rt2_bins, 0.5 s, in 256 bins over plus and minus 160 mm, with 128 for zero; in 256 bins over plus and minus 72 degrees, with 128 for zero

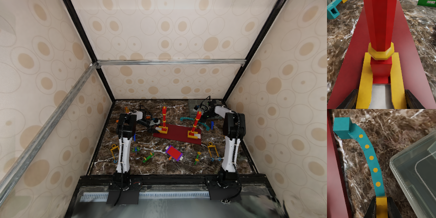R 468 -232 43, 17 60 -79, 83 -52 -21, 12. L 395 98 23, -18 -86 -47, -98 21 -1, 58. Camera -126 71 897, 65 -2 -76, -2 -100 0

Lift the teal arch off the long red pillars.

0 128 128 127 128 128 128 255 117 149 127 128 128 131 133
